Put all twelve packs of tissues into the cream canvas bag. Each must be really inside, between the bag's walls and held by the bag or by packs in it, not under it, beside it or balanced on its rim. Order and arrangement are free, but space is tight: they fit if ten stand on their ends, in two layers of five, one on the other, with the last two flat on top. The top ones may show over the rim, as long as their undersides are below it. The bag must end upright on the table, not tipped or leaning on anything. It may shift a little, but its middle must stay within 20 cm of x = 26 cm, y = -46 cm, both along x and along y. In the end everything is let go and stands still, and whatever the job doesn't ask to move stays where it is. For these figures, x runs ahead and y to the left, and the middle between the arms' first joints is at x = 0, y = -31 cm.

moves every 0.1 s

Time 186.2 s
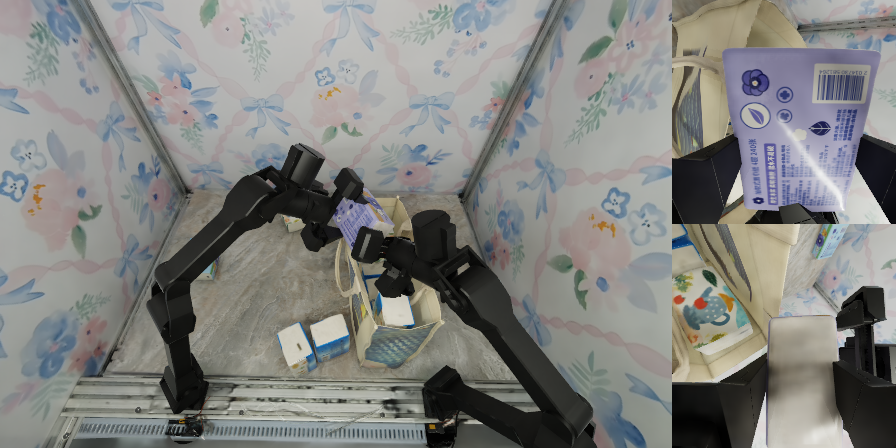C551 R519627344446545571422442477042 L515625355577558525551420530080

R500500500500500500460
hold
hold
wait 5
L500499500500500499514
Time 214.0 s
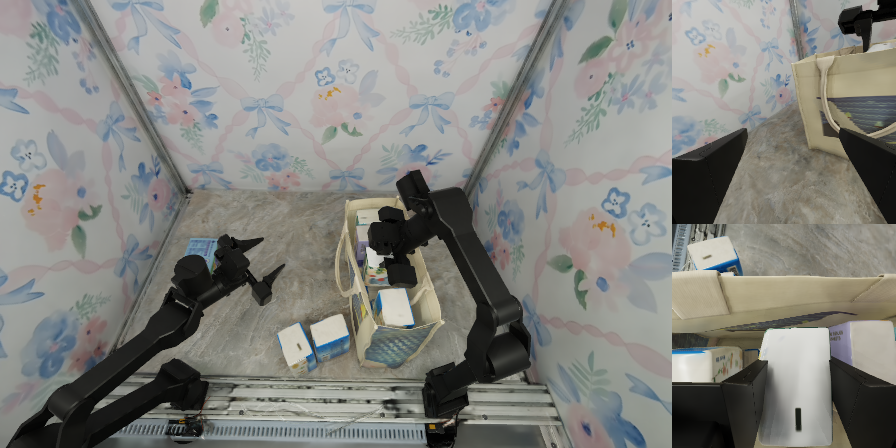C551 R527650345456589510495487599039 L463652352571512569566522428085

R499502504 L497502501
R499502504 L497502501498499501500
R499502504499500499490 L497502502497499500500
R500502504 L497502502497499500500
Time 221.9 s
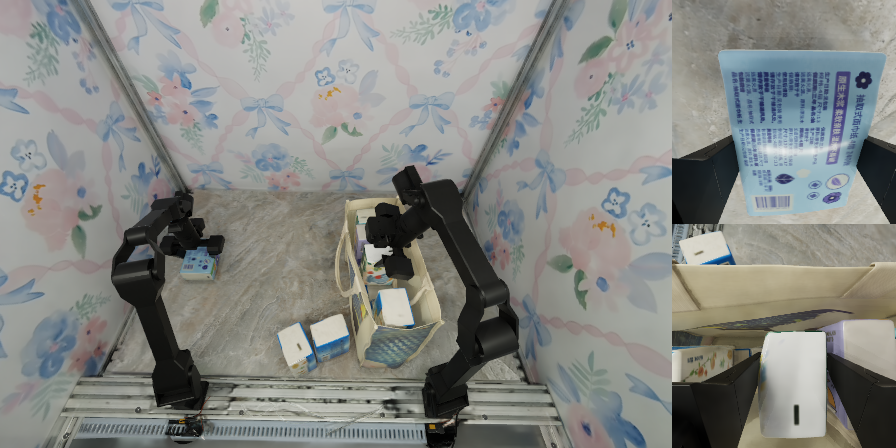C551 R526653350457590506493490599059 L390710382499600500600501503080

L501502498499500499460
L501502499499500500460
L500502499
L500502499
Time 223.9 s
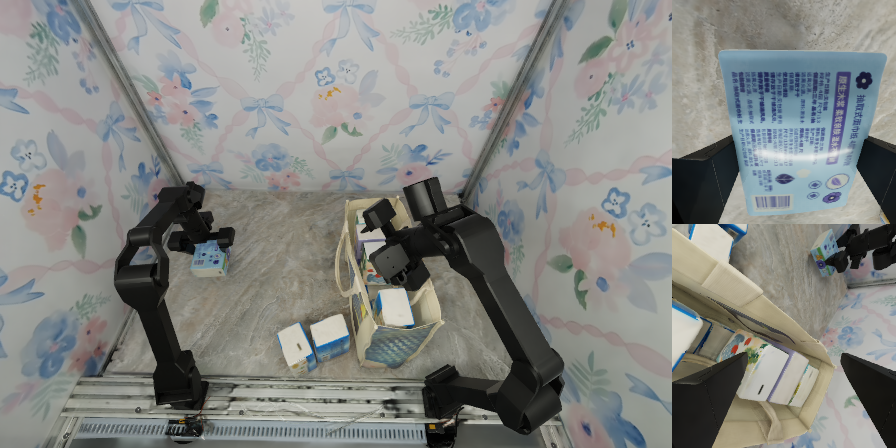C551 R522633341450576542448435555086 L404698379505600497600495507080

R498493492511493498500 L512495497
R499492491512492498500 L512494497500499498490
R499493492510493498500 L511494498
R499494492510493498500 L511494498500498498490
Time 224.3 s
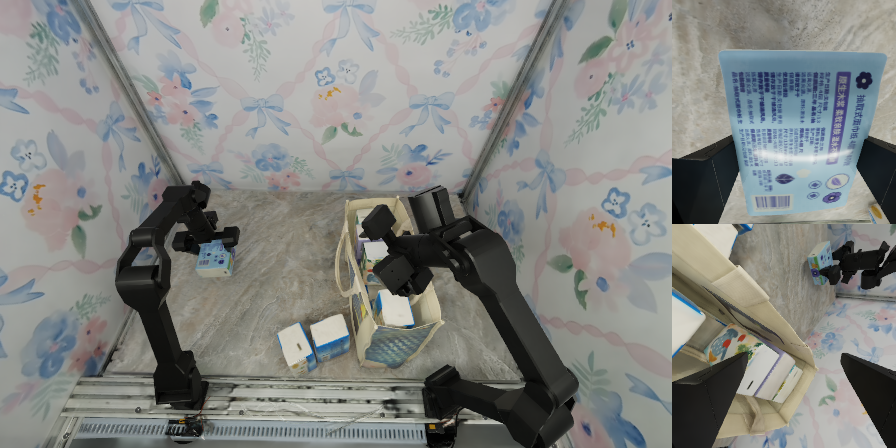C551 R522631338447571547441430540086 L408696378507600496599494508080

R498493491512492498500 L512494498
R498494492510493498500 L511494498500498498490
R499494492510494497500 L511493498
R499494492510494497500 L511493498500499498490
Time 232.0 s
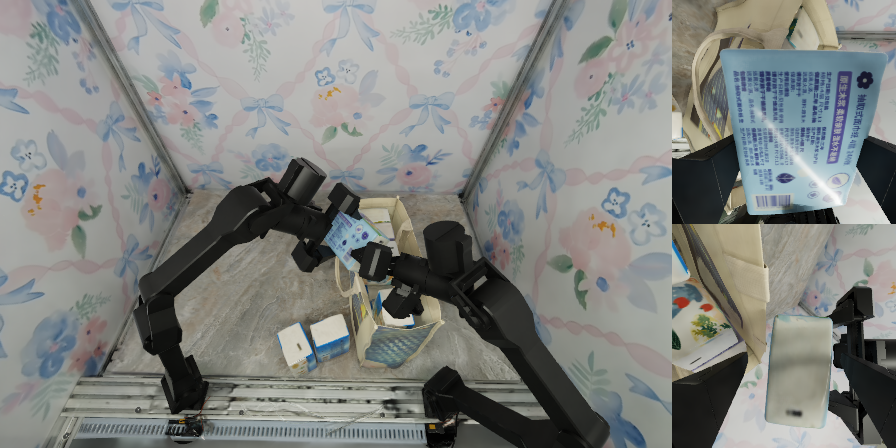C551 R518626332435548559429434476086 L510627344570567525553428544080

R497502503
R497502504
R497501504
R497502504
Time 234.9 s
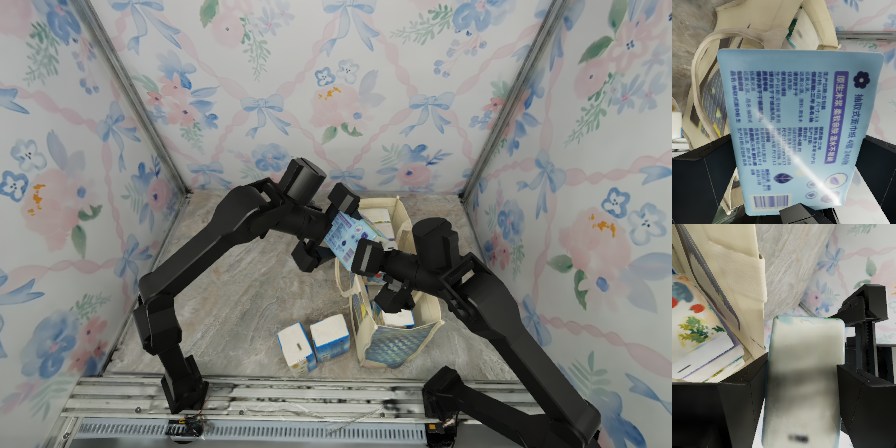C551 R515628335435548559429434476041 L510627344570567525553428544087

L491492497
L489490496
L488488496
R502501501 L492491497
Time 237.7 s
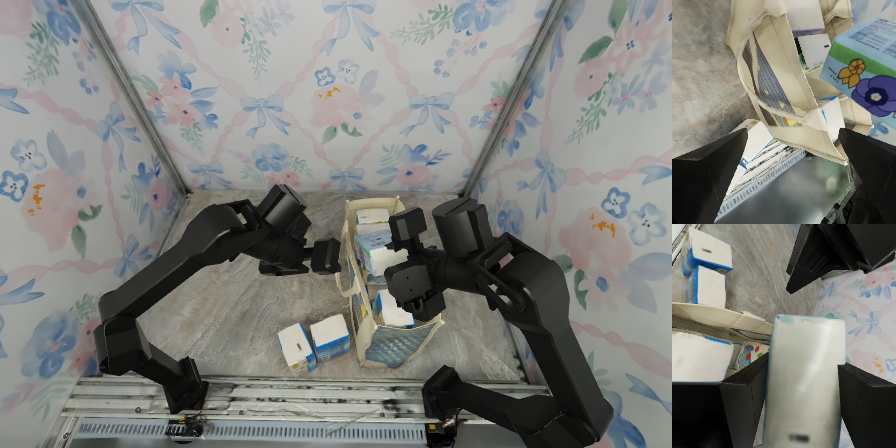C551 R526619325448567553473428564041 L496636328559579515579446471085

R503503496490506503490 L501513496506508504500
R503504496490506503490 L501514496506508504500
R503505496491506503490 L502514496506508504500
R502506496491506503490 L502514496506508503500
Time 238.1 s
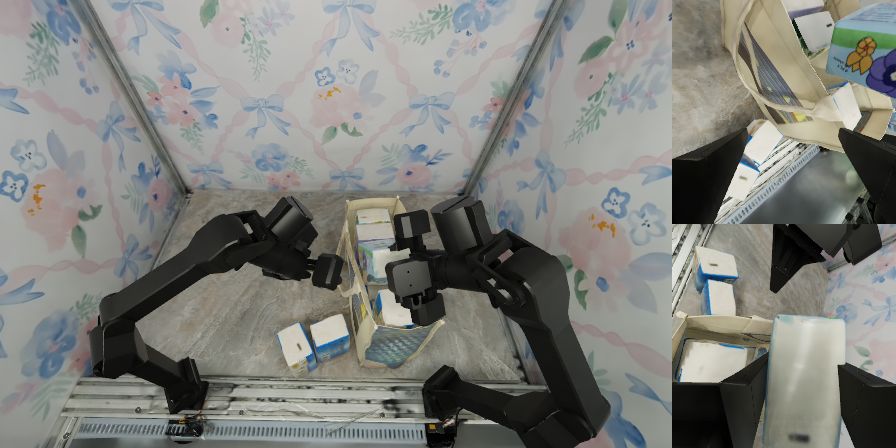C551 R527620324449571549481435574041 L496641327557581514578452459085

R503507496491506503490 L502514495505508503500
R502510497491505502490 L502513495505508503500
R502513498491505501490 L502513496506508503500
R502515498491504500490 L503514496506508503500
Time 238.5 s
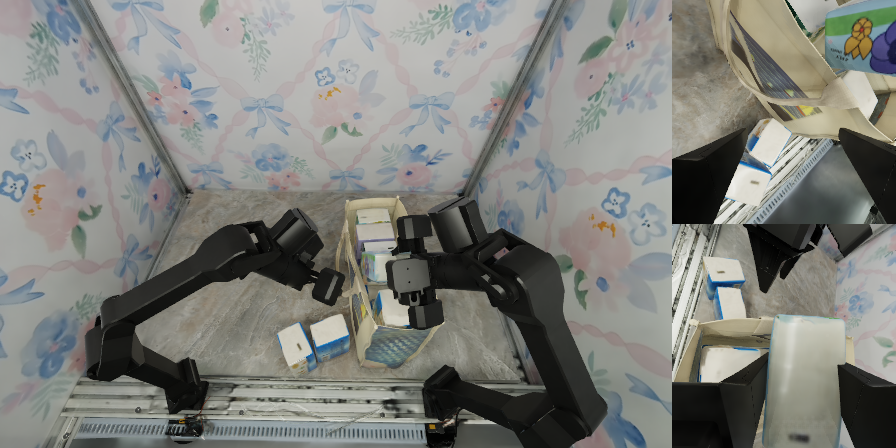C551 R528625322451576543489445583041 L497647325555582514573460445085

R502512499493503500490 L502511497504506503500
R501512501494502500490 L501511497504506503500
R501513503494501499490 L502512496505507503500
R501515503494500499490 L503515496505508503500
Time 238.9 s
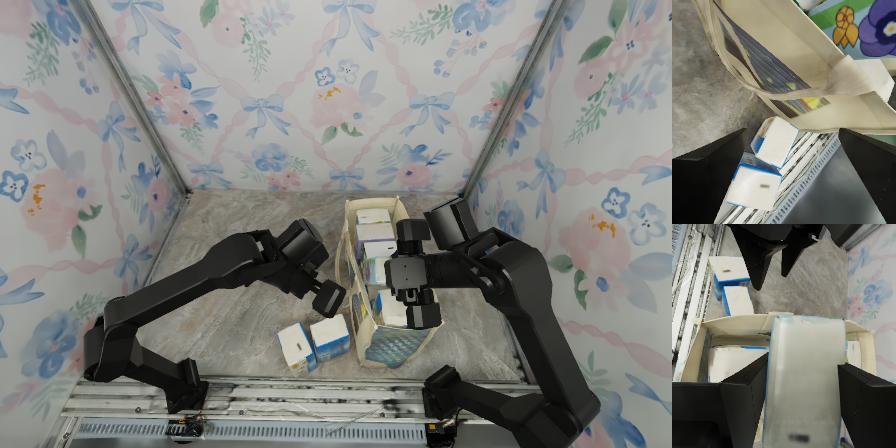C551 R529630323453580538492453588041 L497652323553584514569467436085

R500514503494500499490 L503513496505508502500
R500514504494500499490 L502514496505508502500
R500513506494500500490 L502514495505508503500
R500514506493500500490 L502514496505507503500
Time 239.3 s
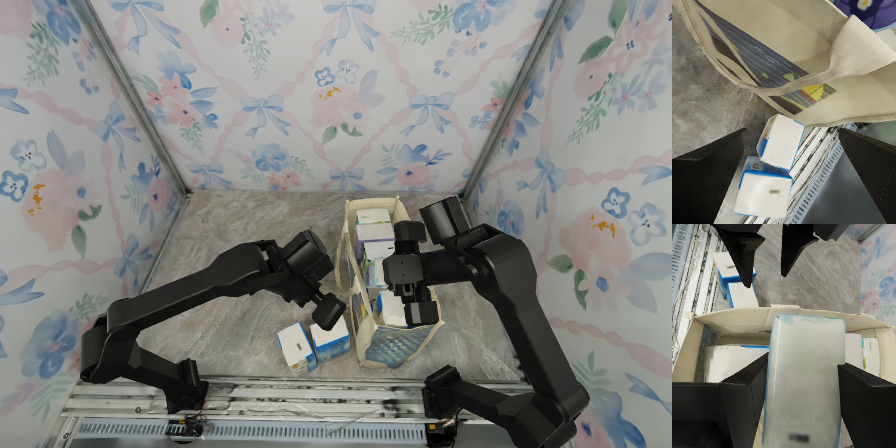C551 R530635325454583532492460591041 L498658321552585513562473426085

R500513506494500499490 L502514496505507503500
R500514506494500499490 L502515496505507503500
R501514506494500499490 L502514496505508502500
R501513507494500499490 L503514496505508502500
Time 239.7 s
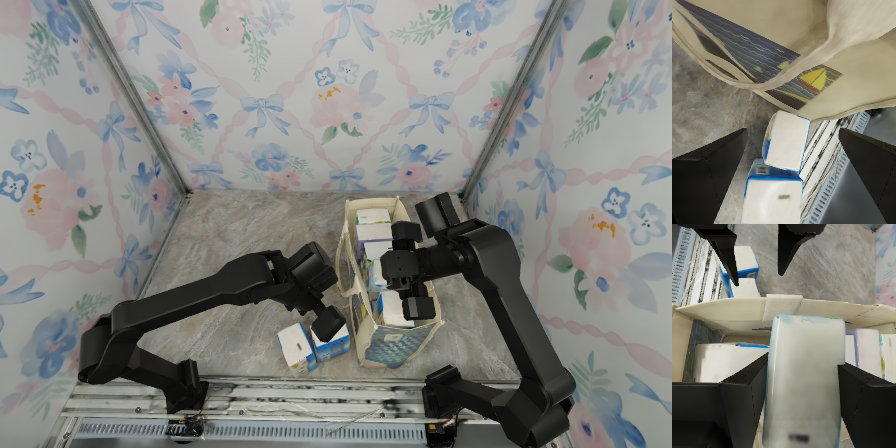C551 R530640328455585525492468594041 L499663319550585514554481418085

R500512507494500499490 L502513496505507502500
R500508504496500500490 L502508497503505502500
R500507503496500500490 L501508498503504502500
R500508504496501500490 L501509498504504501500
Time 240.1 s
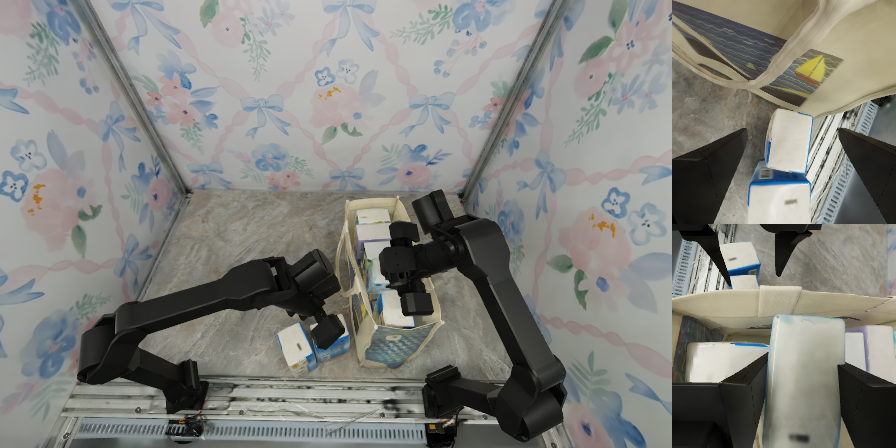C551 R530644330455587520493474596041 L499667318549586514548486414085

R500510504496501500490 L502512497504505502500
R501509504496500499490 L502510498503505502500
R500508503496499499490 L502508498503504501500
R500507503496500500490 L501508498502504501500
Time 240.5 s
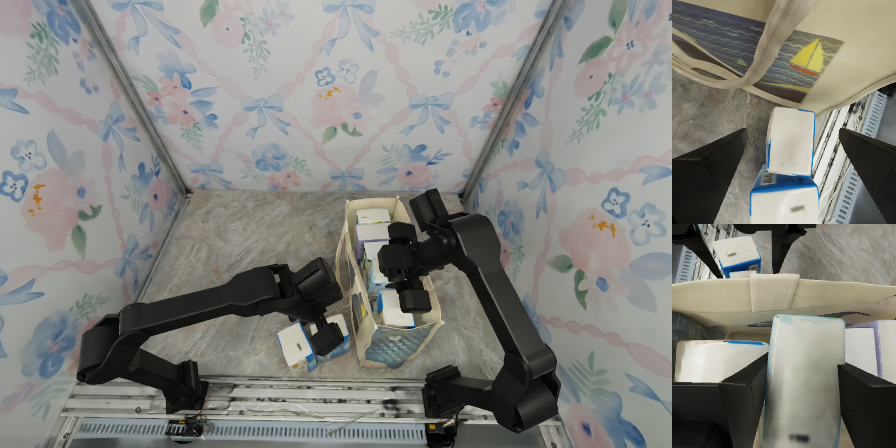C551 R530647331456588516493479597041 L500671317548586515543491410085

R500505502 L500506498502503501500
R500505503498500500490 L501504498502503501500
R499505502497500499490 L501506499502503501500
R499505502 L501505499
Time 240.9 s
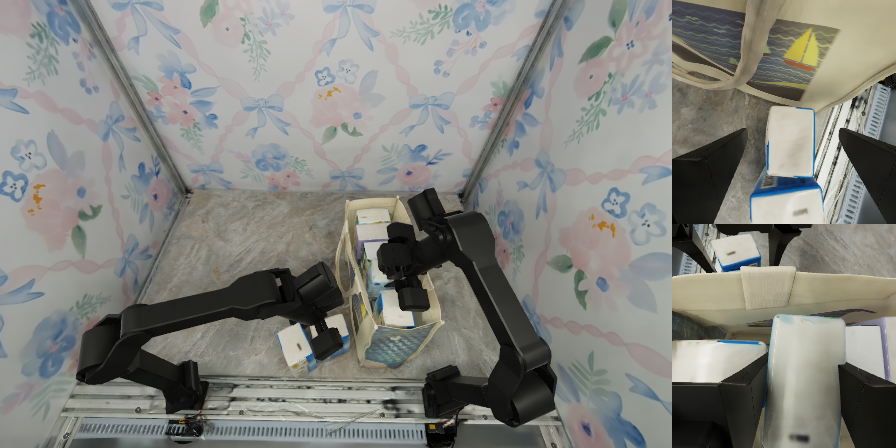C551 R530649332456589514493482598041 L500673316548586515539494408085

R500504502498500500490 L501505499501502501500
R500504502 L501505499502502501500
R500504501497500500490 L501505499502502501500
R499504501 L501505499502502501500
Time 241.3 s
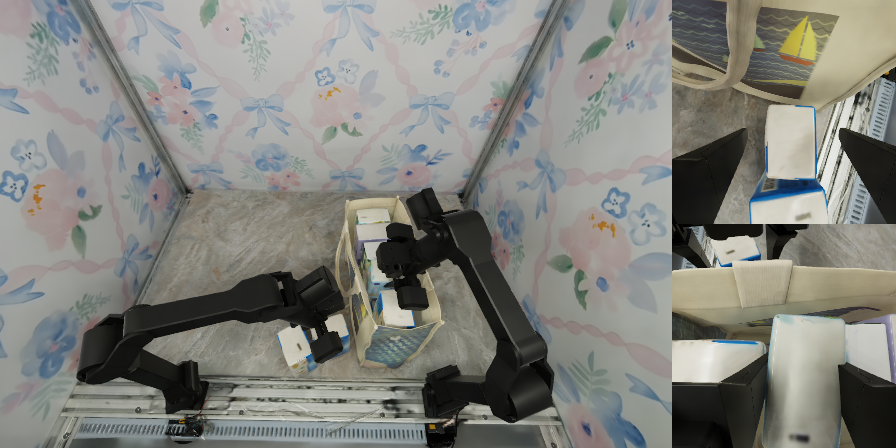C551 R530650333456589511494485599041 L500675316548587515536497407085

R500504502498500500490 L501504499501502500500
R500504502498500500490 L501505499501503501500
R500504502497500500490 L501505499
R500504501 L500505499501502501500
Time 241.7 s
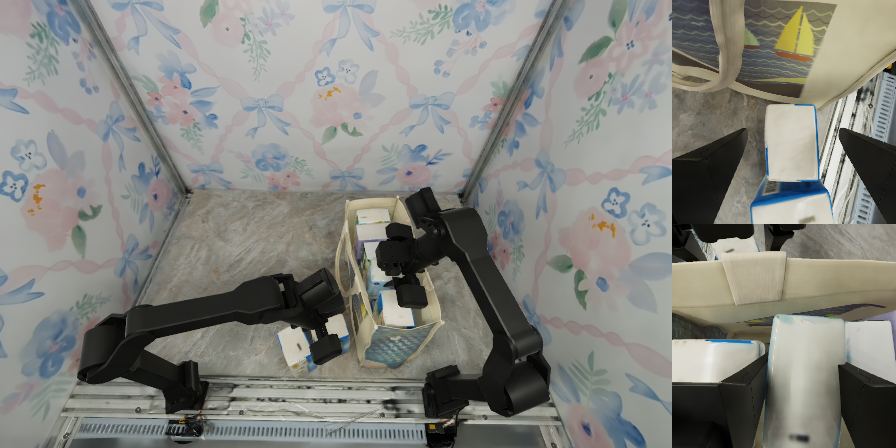C551 R531652334456590509494487599041 L501676315547587515533499406085

R500504501498500500490 L501505498502502501500
R499503501 L501504499502502501500
R499502501 L500503500
hold
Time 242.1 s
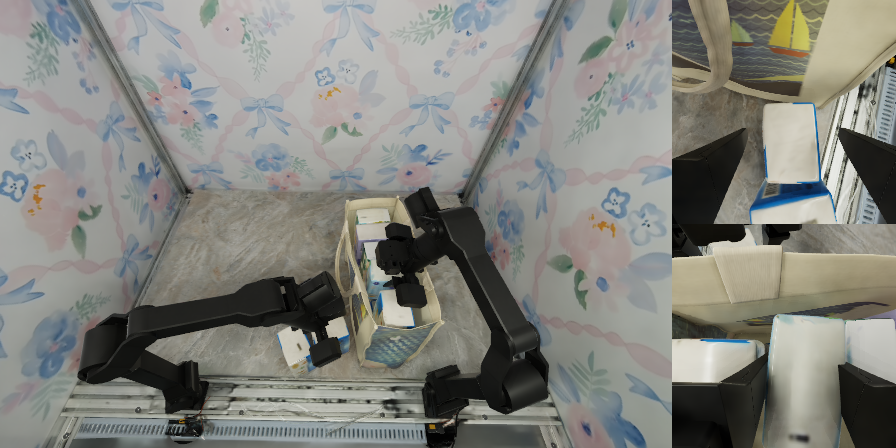C551 R531653334456590508494489599041 L501678315547587516530501405085

hold
hold
hold
L500506500499499500500
L500512500499498500500
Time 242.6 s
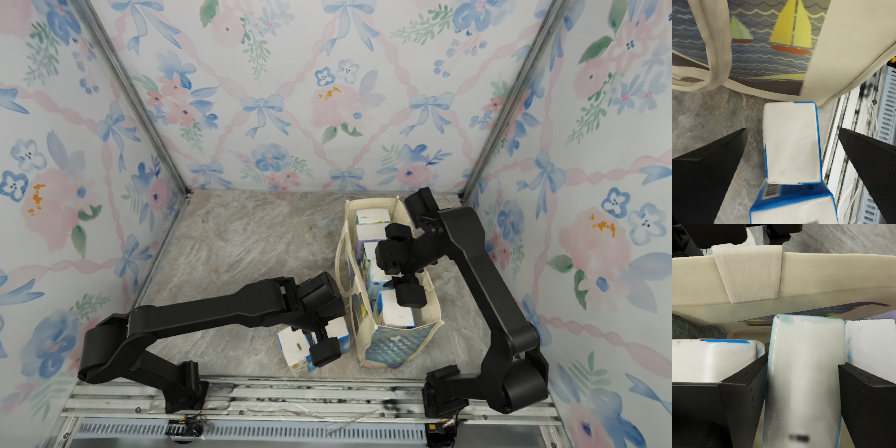C551 R530653334456590508494489599041 L501678315547587516531501405085

L499516500
L499515500500498500500
L499515500501497500500
L500515500
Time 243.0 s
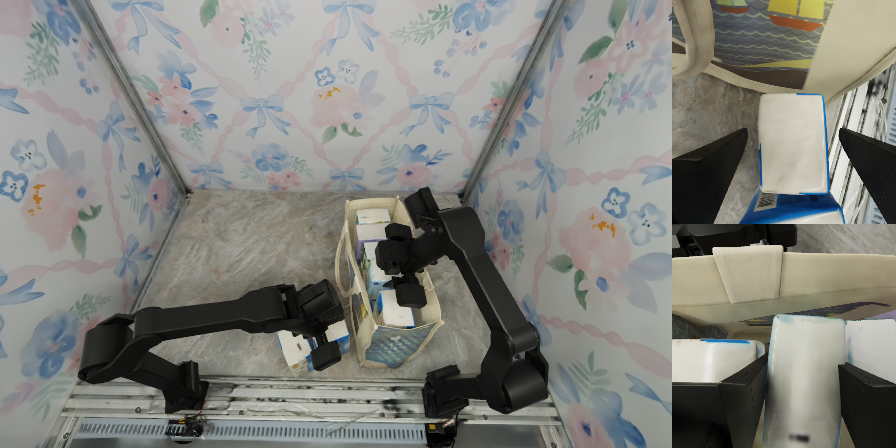C551 R530653334456590508494489599041 L500685315546587517534501406085

L500515500500497500500
L499513500
L499512501
L500512501
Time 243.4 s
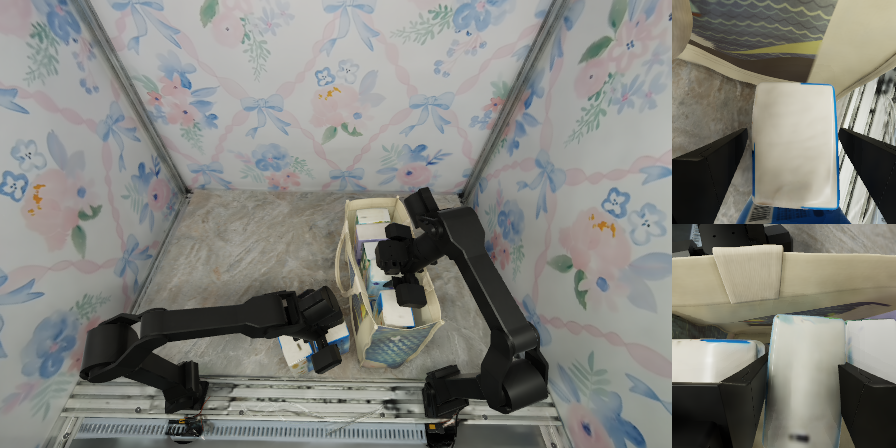C551 R530653334456590508494489599041 L500690315546587518536500407085

R500500500499500500520 L500507501500500500460
R500500500499500500520 L500503500500500500460
R500499500500500500519 L501499500500500499460
L500500500500500500460
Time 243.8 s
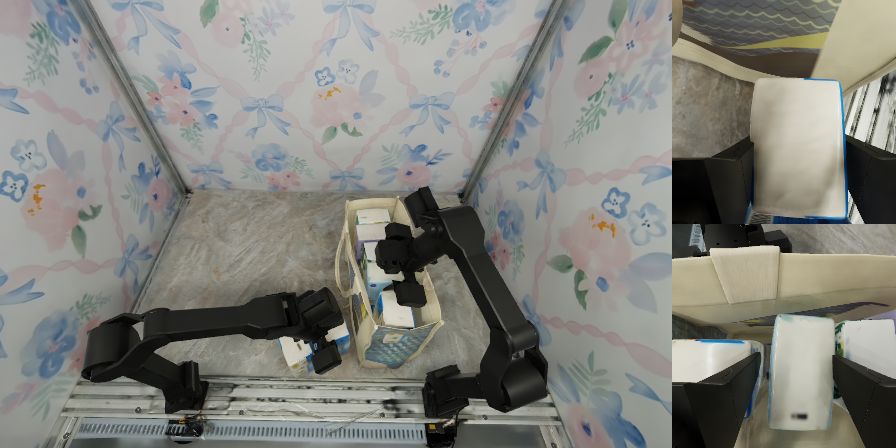C551 R530653335456590507494489599061 L500692315546587518536500407051

L500500500500500500460
L500499500500500500460
L500500500500500500460
L500494500
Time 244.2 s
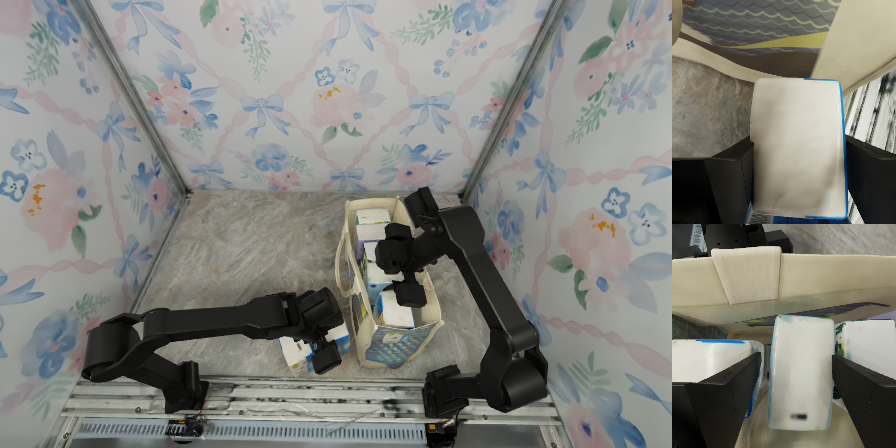C551 R530653334456590507494489599061 L500692315546587518536500407051

L500488500
L500489500
R499493499507501502500 L500483500
R499486498513501504500 L499475501500499500490
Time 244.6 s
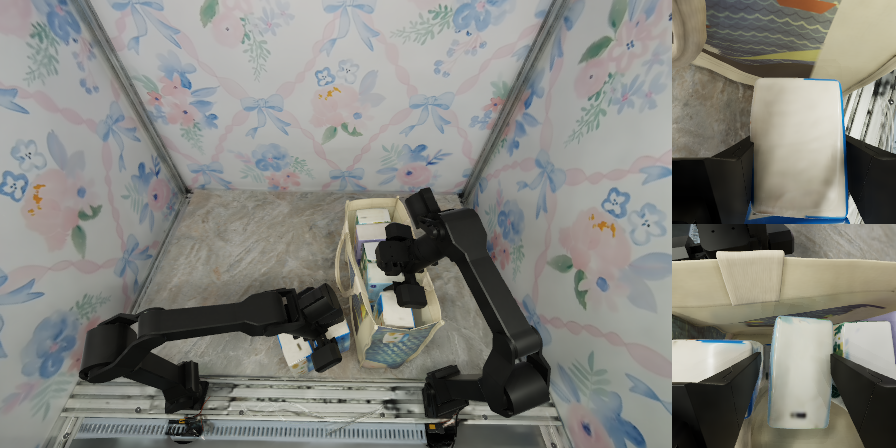C551 R530652334456589509494487599061 L500688315546587518536500407051

R498481498517502506500 L497465505499496498490
R498479498518502507500 L496462507498494497490
R497478498519502507525 L494462510497493496490
R498478499520503507525 L493462511497492495490
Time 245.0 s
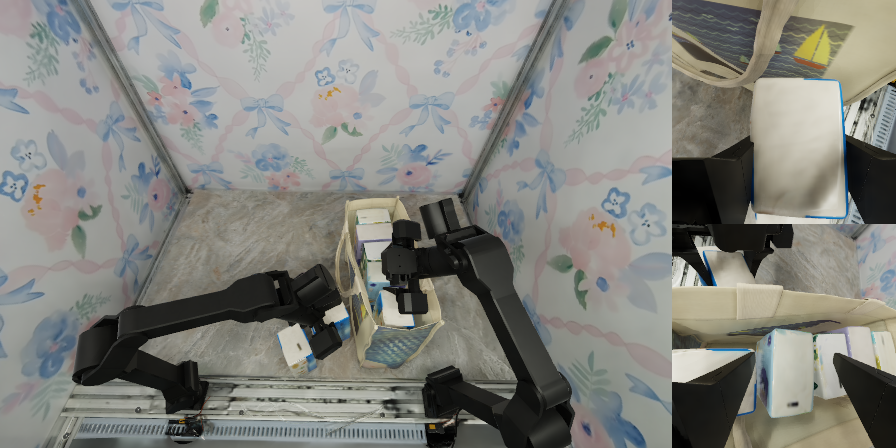C551 R529643333448578535500459591080 L499671318548586520544496410051

R498479501520503507513 L490464512497491495490
R498480502519503507500 L490464512497490495490
R499488502511501504500 L492474509498492496490
R499496501504500501500 L494482506498495497490
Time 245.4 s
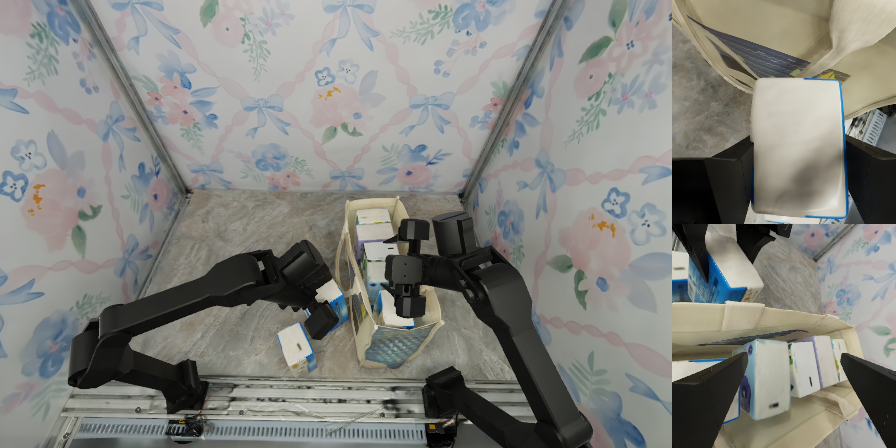C551 R528637334444565552506441581086 L496659323550583523554490416051

L495487505498496498490
L496486505498496498490
L496486505499496498490
L495486505499496497490
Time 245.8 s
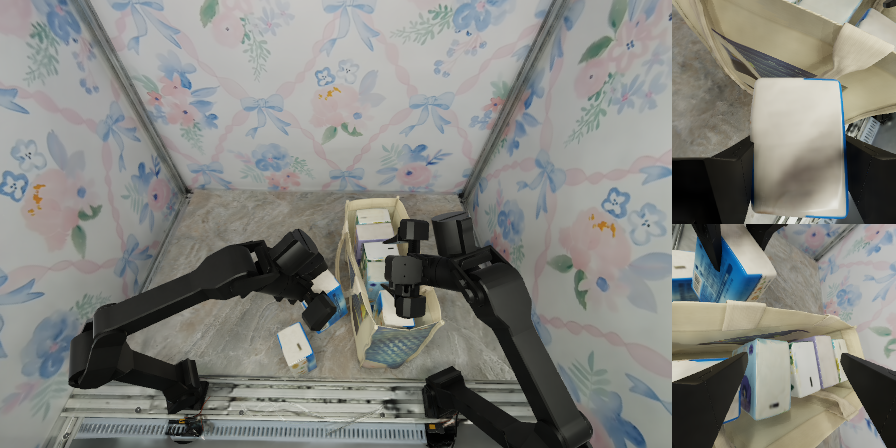C551 R528637334444565551505441581086 L494654325551582524558487420051

L495487505498496497490
L495486505498496497490
L497491503499497499490
R499492501507501503500 L495484507498494497490
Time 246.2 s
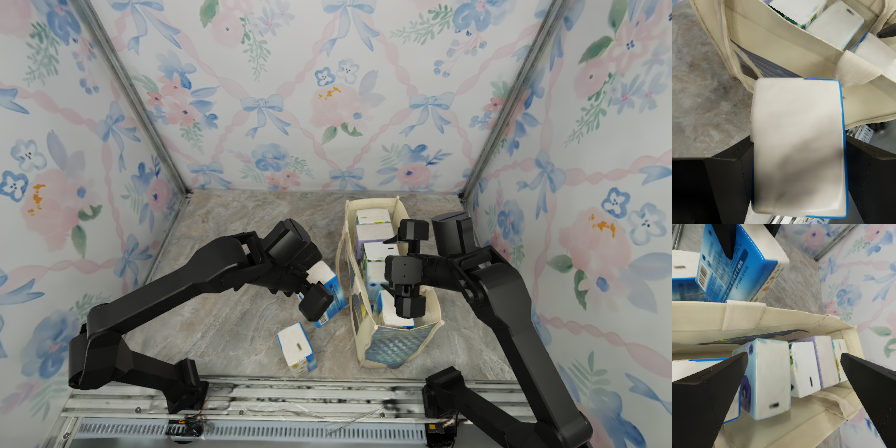C551 R528636334444564552506440580086 L492649327553581525562483423051

R498483503515502506500 L491475512496491495490
R498479504519503508500 L489467515495489492490
R498480505519503507500 L490468515495489491490
R499489503511502504500 L493476511496492493490
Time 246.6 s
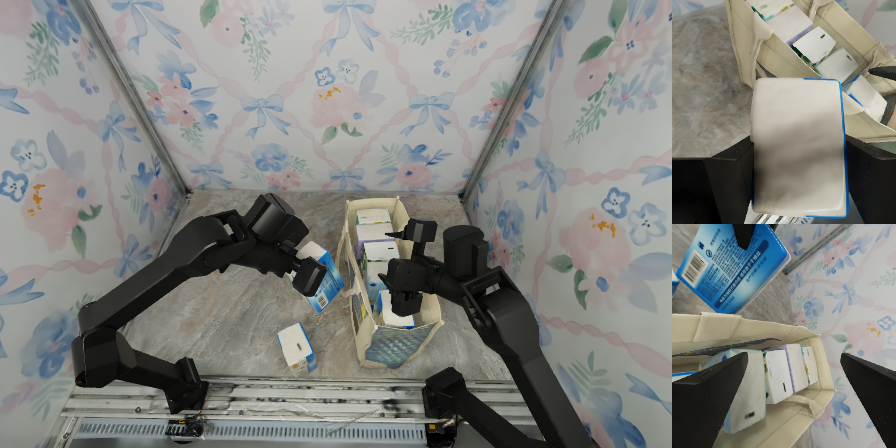C551 R527629336441545567514424563086 L489637333557577529571472435051

R500496501504501502500 L496484508498494495490
L497487507498495496490
L497487507498495496490
L497488507497495496490
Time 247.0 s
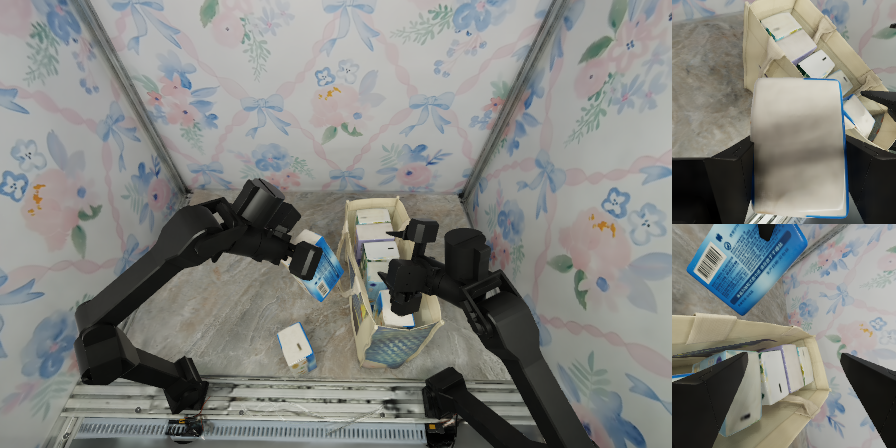C551 R527629336441543568515423562086 L487632336559575531574466441051

L499492505498497497490
R499492502507501502500 L498485509497494494490
R499485504514502505500 L498477514496491491490
R499480504518503507500 L500471519494488487490
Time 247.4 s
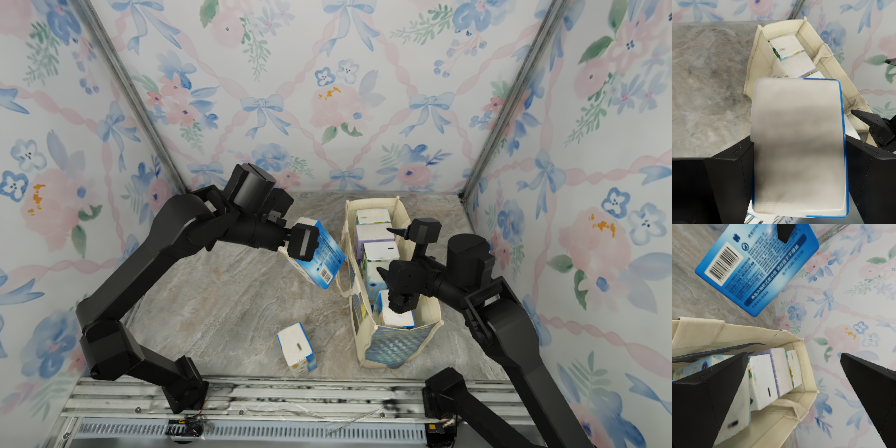C551 R527625337441532574519416551086 L487625341562570534576456451051

R499480505519504507500 L503472520493488485490
R498480504518504507500 L507475520493488484490
R500481505518504507500 L509477519493489485490
R500483504517503507500 L512478518493491485490
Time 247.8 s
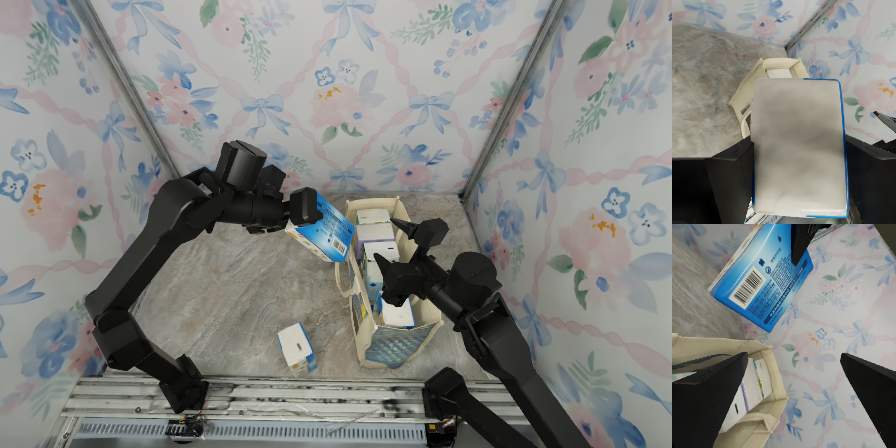C551 R526618339443507582530409528086 L490615349570560538571437469051

R500483504517504507500 L514479517492491484490
R500489502510502504500 L512484513493493487490
R500496501504501501500 L510488509495495490490
L508490507496496492490
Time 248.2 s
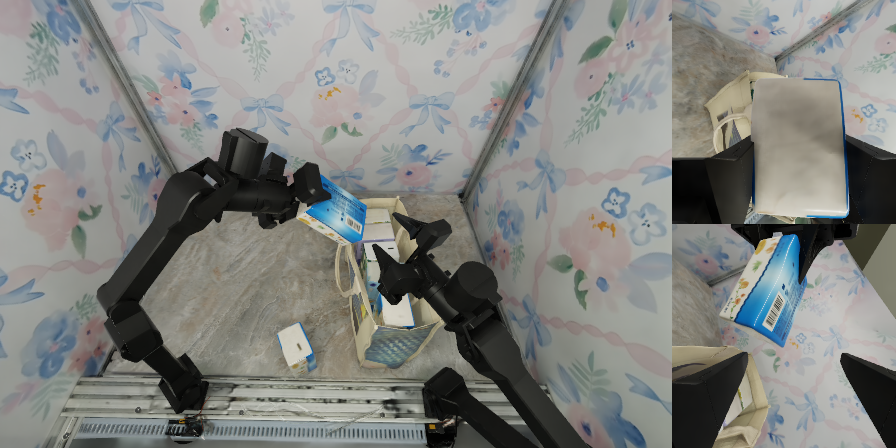C551 R526614340445494583534407516086 L494610354575552540563425481051

R499494501506501503500 L514488508493495488490
R500487503512503505500 L518484509491495484490
R500490502509502504500 L515488506493496488490
R501496500504501501500 L508493502496498494490
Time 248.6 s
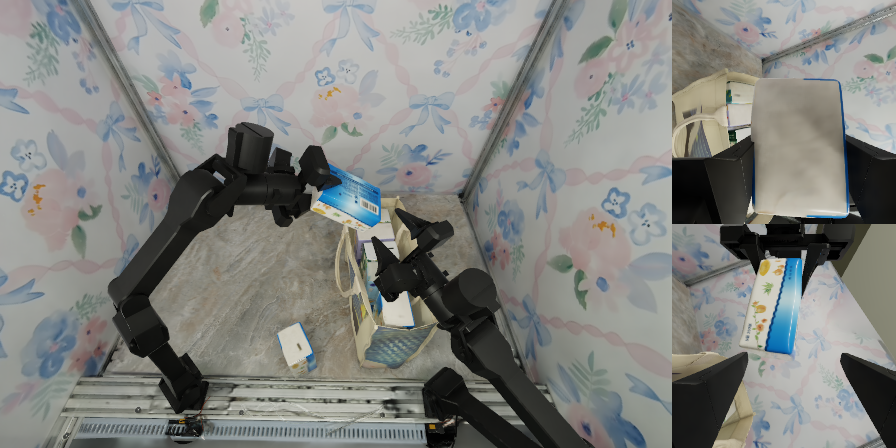C551 R526611340447482583539408504086 L501605357580543541550413494051

L505497499498499497490
L504496499498500497490
L504498501498499497490
L504497500498499497490
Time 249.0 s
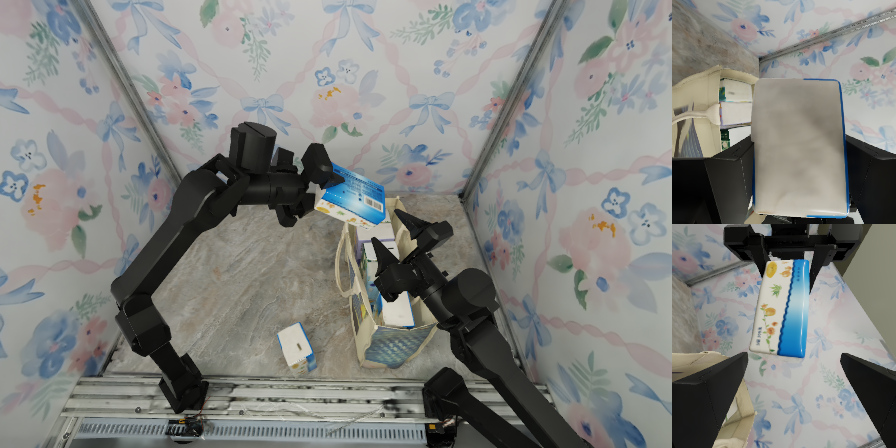C551 R526611341447482583539408505086 L502604357581541541547412496051

L504498500498499497490
L504497500498500497490
L504498500498500497490
L504497499498499497490
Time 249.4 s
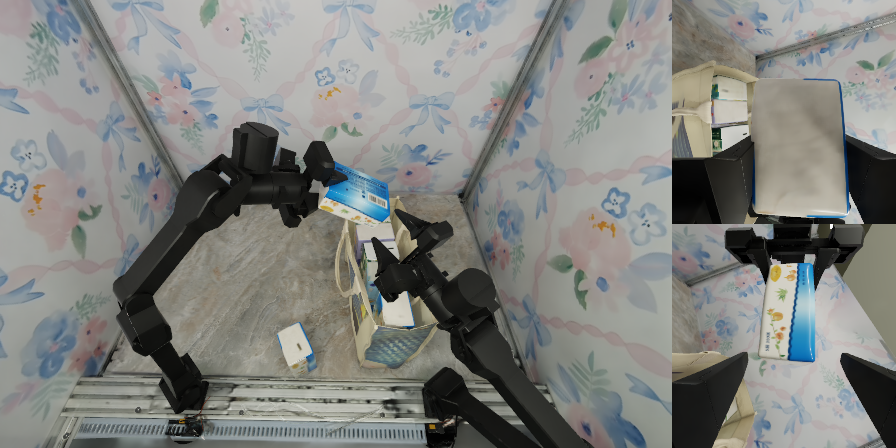C551 R526611340447482583539408505086 L504604357583539541543410499051

L504498500498499497490
L503497500
R500498500501500501500 L503498500499500498490
R500497500502501501500 L503498499498500498490
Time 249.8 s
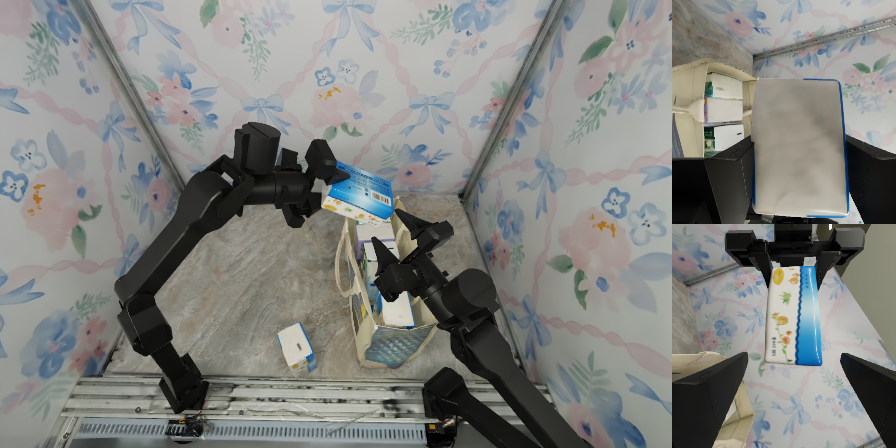C551 R526611340447481583539408504086 L505603358583537541540408501051

L501498500
L501499500
hold
R499502501
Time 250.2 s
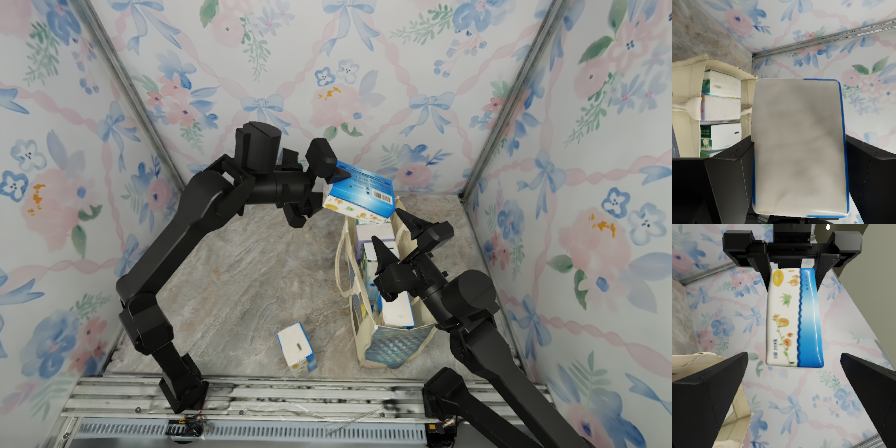C551 R526610340448480583539408502086 L506602358583537541539408503051

hold
hold
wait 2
R498498505
R495497511
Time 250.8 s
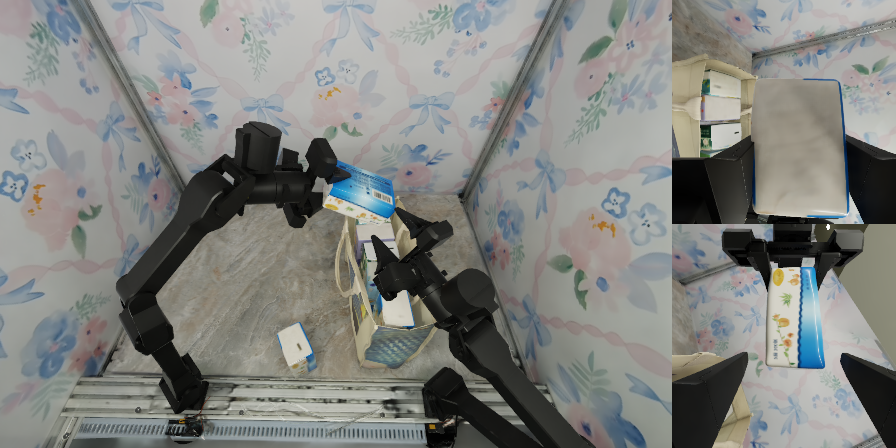C551 R526610342449480583539408502085 L506602358584537541539408503051

R494496514
R494496513
R495496513
R495496514
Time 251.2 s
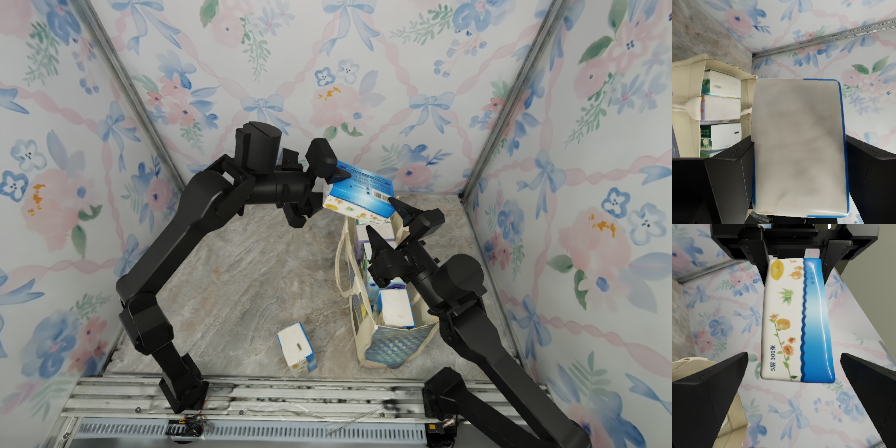C551 R523609347448480583539408502085 L506602358584537541539408503051

R494496513
R495497511
R496497509
R496497509
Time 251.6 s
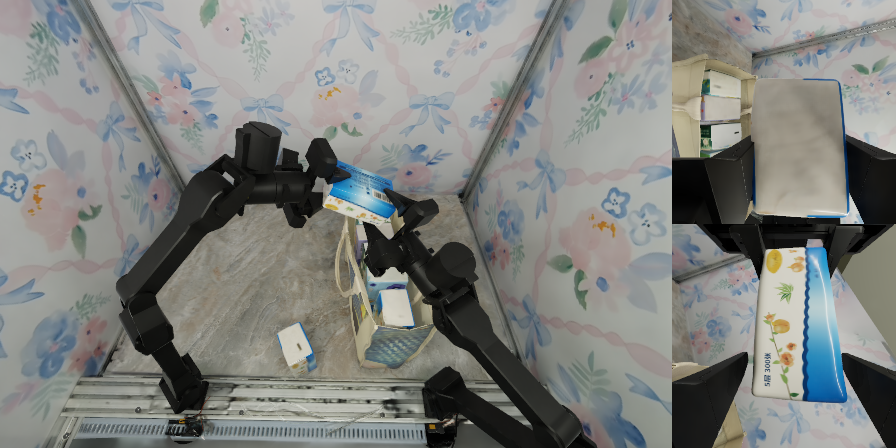C551 R521608352448481583539408503085 L506602358584537541539408503051

R497498505500499500460
R499500501500499500460
R500500499500500500460
R500499500500500501460
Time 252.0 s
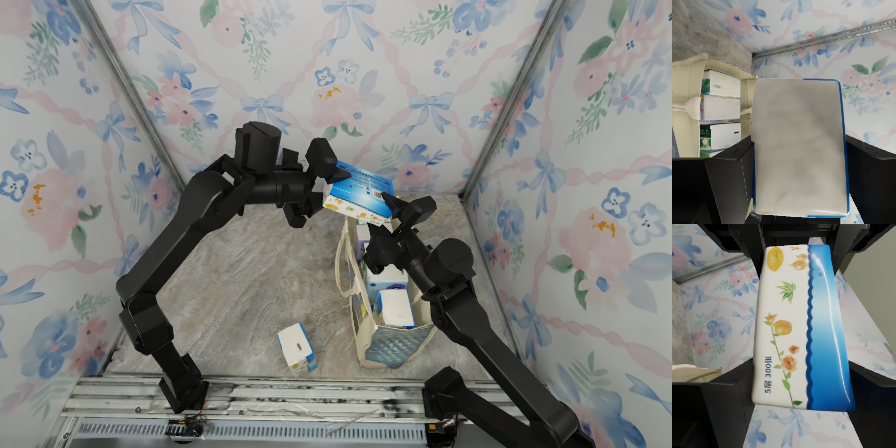C551 R521608353448481583539408503052 L506602357584537541539408503051

R500499500500500501460
R500500500500500500460
R501499499500500500460
L500500499500500500536
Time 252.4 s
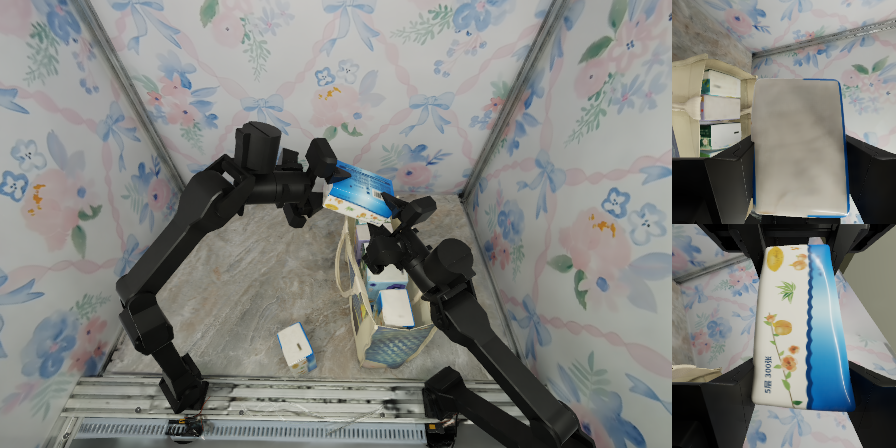C551 R521608353448481583539408503052 L506602357584537541539408503051

L500500500500500500536
L500501500500500500533
L500501500500500500512
hold
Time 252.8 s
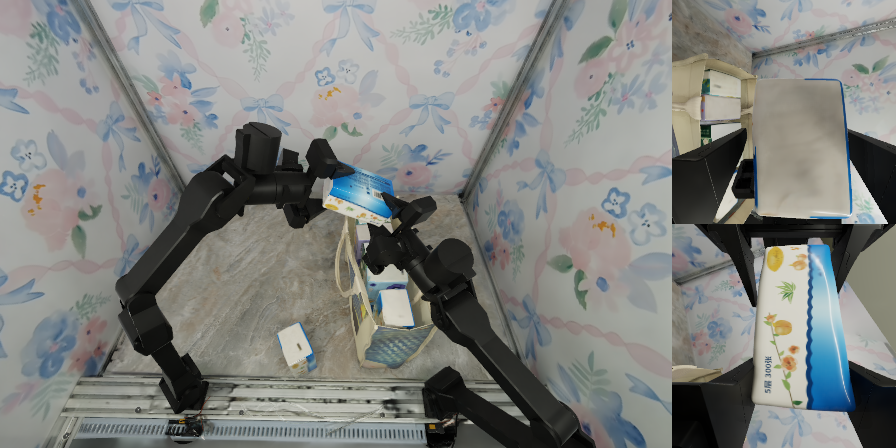C551 R521608353447481583539408503052 L506603357584537541539408503086

hold
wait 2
R501503502494502503490 L495498497
R503507504488503506490 L490496495
R504508504485504508490 L488495494
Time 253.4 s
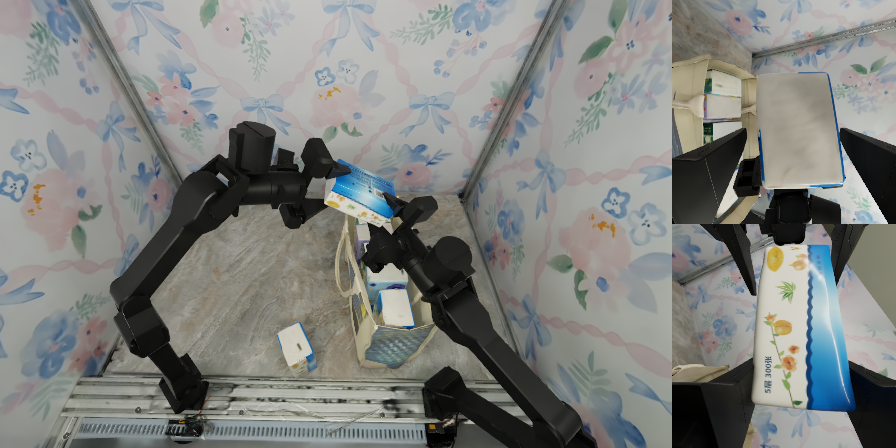C551 R522610353451487586544411511052 L503601356584537541539408503086

R504509504484504507490 L488496494
R503508504484504507490 L488496494
R504509505484505507490 L488496494
R504510504484505508490 L489497494500500501500
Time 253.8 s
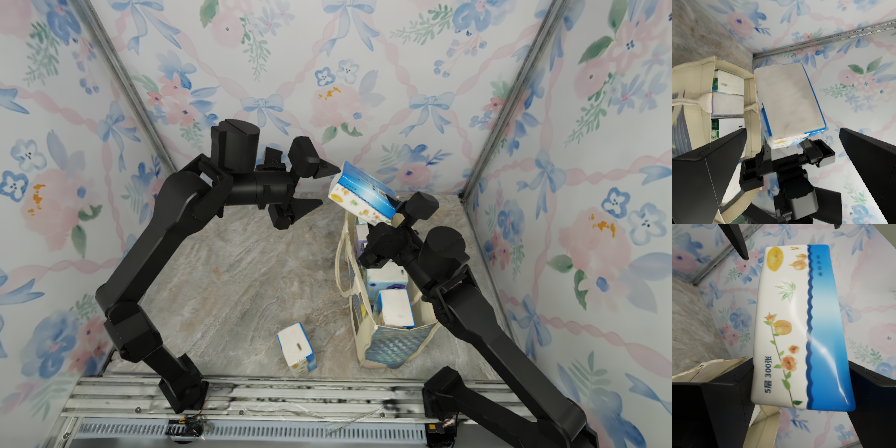C551 R523613355458502591554420527052 L498599354584537541539408503086

R504510504484506508490 L489498493
R504511504484506509490 L489499492500499502500
R504510504484506509490 L489502492499499503500
R504511504483507508490 L489504493499499503500
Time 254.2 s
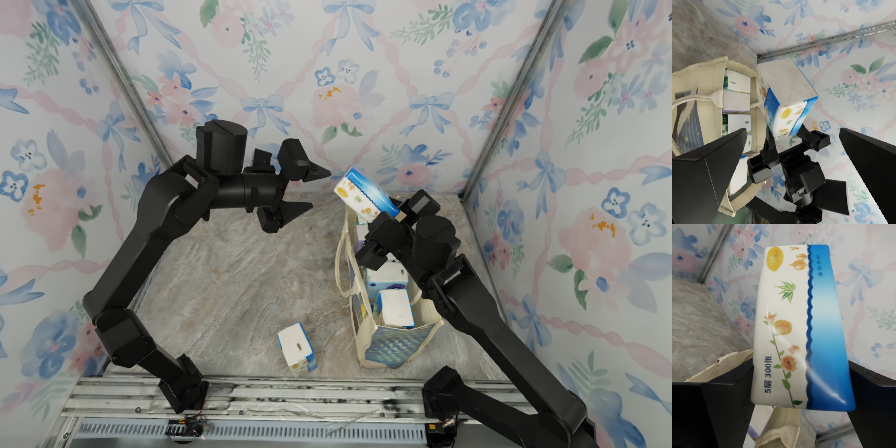C551 R525617356465518592565434538052 L494599351582539541542409504086

R503510503483507508490 L490505492499499503500
R503511503484508508490 L491506492499498503500
R503512503484508508490 L493507492499498504500
R504511503485508509490 L494508493499498504500
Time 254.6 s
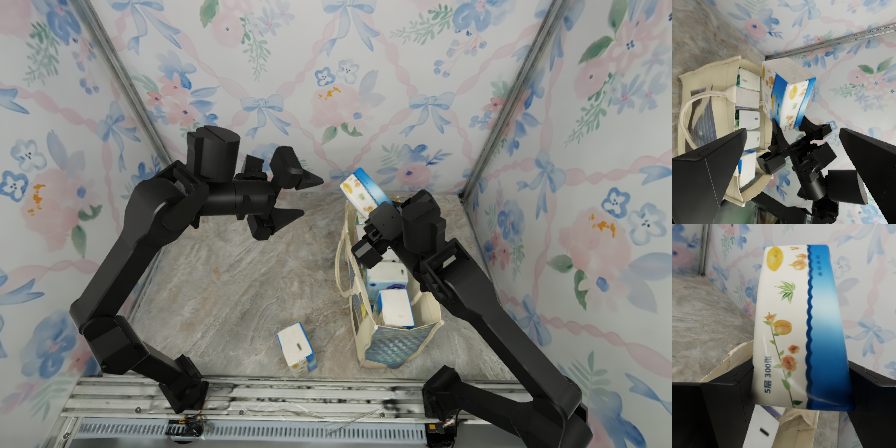C551 R526621357472535590576451542052 L490601347579543543546411505086

R504511503485508509490 L494508493499499504500
R503511502485509508490 L494509493499499504500
R503511502485509508490 L495510493498498505500
R503510502486508507490 L496510493498498505500
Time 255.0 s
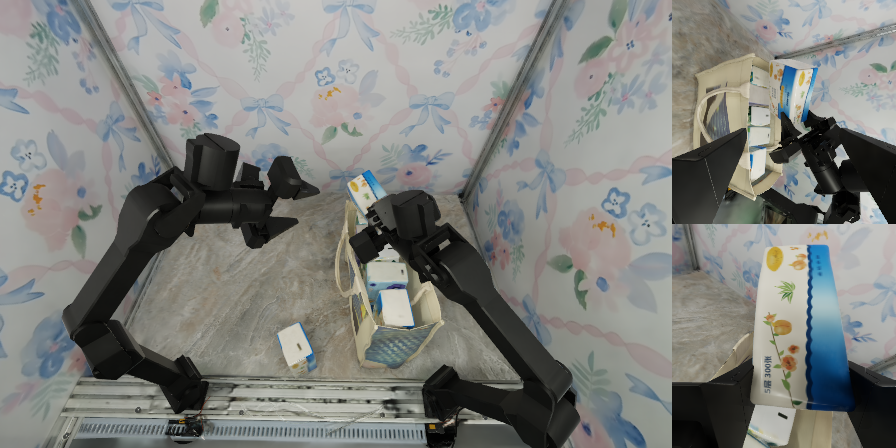C551 R528625358479550584586469540052 L488604344576549543551414508086

R502508502488507506490 L496509494499498504500
R501507501490506505490 L497508495499499503500
R501507501492506505490 L498509496499499503500
R502506501493506504490 L498508496499499503500
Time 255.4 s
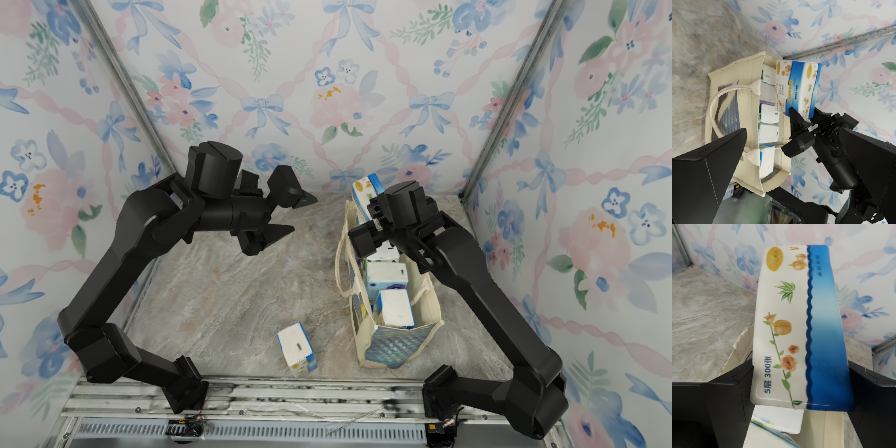C551 R528628359482559578591480535052 L487607342573553544555417509086

R501506501493505504490 L498507496499498503500
R501506500493504504490 L498506496499498503500
R500504500495503502490 L499504497
R500503501496503502490 L499505498499500502500
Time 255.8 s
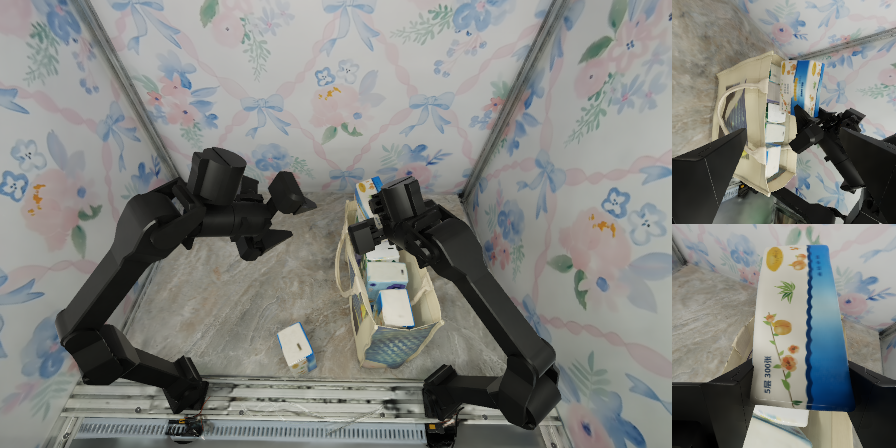C551 R529630359484565574594487531052 L486609341570556545557419511086

R501504501496503502490 L499505498
R502504501496504502490 L500505498500499502500
R501504500495503502490 L499505498
R500503500496503502490 L499504498499499502500
